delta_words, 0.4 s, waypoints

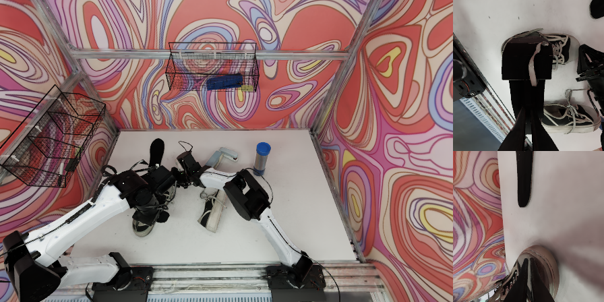R -272 831 494, -83 55 11, 55 83 6, 2. L -250 708 291, -10 98 14, 35 -10 93, 7. Camera 873, 0 78 63, 100 0 0

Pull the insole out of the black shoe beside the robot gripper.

R right 11 down 26 near 10 tipnear 4 tipright 4 open 1 L right 32 down 3 near 6 tipnear 3 cw 2 tipright 2 close 7
